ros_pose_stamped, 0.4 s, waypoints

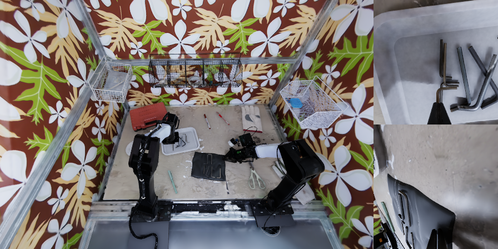R 276 -120 17, 13 69 -71, -10 -71 -70, 0. L 398 203 42, 22 0 -98, 3 -100 0, 2. Camera -118 114 892, 61 -1 -79, -5 -100 -2
right_pose: {position: {x: 0.2761, y: -0.1198, z: 0.0165}, orientation: {x: -0.923, y: 0.074, z: -0.042, w: 0.375}}
right_gripper: {position: 0.0000}
left_pose: {position: {x: 0.3979, y: 0.2030, z: 0.0421}, orientation: {x: -0.994, y: -0.014, z: -0.109, w: 0.000}}
left_gripper: {position: 0.0018}

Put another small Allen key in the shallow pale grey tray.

right_pose: {position: {x: 0.2668, y: -0.1297, z: -0.0078}, orientation: {x: -0.937, y: 0.085, z: -0.024, w: 0.338}}
left_pose: {position: {x: 0.3981, y: 0.2029, z: 0.0492}, orientation: {x: -0.993, y: -0.014, z: -0.119, w: 0.000}}
left_gripper: {position: 0.0000}
